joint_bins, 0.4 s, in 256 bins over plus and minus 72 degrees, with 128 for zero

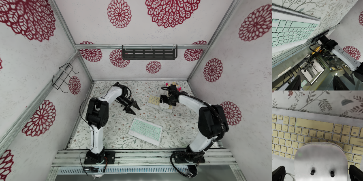R joints 11 105 71 -35 -2 25, 412 -216 68, 40 10 -91, -18 -96 -19, 93. L joints -20 122 98 -89 60 -17, 274 52 156, -47 -75 -46, 38 -64 66, 50. Camera -57 60 798, 64 -1 -77, -1 -100 0

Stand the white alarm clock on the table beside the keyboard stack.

129 129 128 129 128 129 255 128 128 128 128 128 128 137
